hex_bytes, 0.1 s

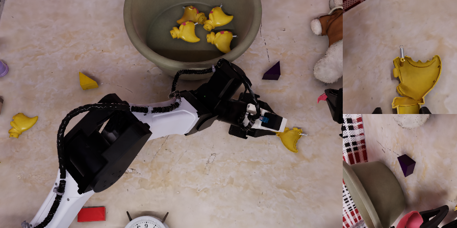R 300 688 328, -29 62 73, 7 77 -63, 6. L 205 816 314, 88 47 -11, -30 36 -88, 36. Camera 850, -4 92 39, 100 4 0

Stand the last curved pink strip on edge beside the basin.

800800800800800800FCB8038058027FA7FC7FAA1C
